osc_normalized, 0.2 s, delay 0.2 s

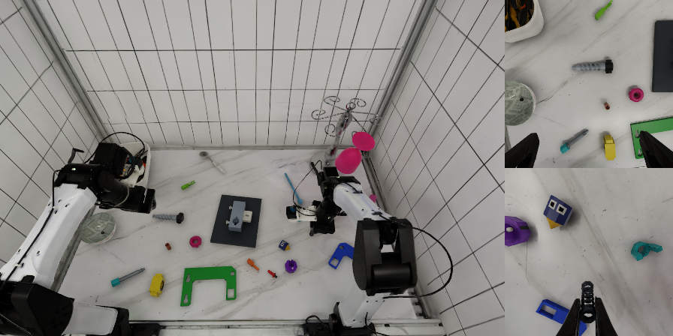R 299 -264 81, 2 17 -98, 99 -12 0, 14. L 304 274 231, 34 -4 -94, -13 -99 -1, 94. Camera -126 -65 893, 65 0 -76, 0 -100 -1

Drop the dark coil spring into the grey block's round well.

[0.039, 0.191, 0.028, 0.000, -0.007, 0.009, 1.00, 0.000, 0.000, 0.000, 0.000, 0.000, 0.000, -1.00]
